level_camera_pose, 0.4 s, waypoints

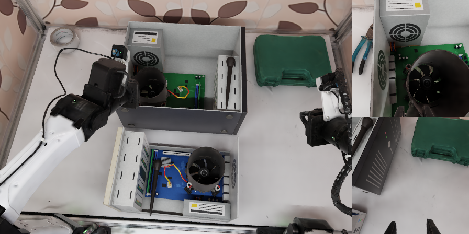R 299 599 269, -12 72 68, 99 1 16, 29. L -141 655 388, 18 70 69, 98 -6 -19, 17. Camera 857, -2 91 41, 100 2 0
R575650317488572568599501516029 L465664347518570569598494481017

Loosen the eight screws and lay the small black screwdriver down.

L464665345486576563594490533000
